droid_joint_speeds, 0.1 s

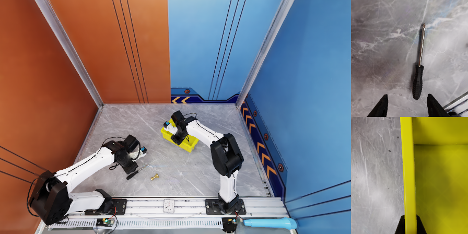R joints 33 110 85 -49 -8 -20, 347 -54 92, 17 27 -95, 81 -58 -2, 9. L joints -31 74 48 -59 -1 18, 186 199 77, 9 -1 -100, -75 -66 -6, 52. Camera -125 -52 878, 65 0 -76, 0 -100 0

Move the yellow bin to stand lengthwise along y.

[0.15, 0.21, 0.06, -0.09, -0.33, -1.02, 0.98, 0.00, -0.04, -0.03, 0.04, 0.02, -0.02, 0.45]
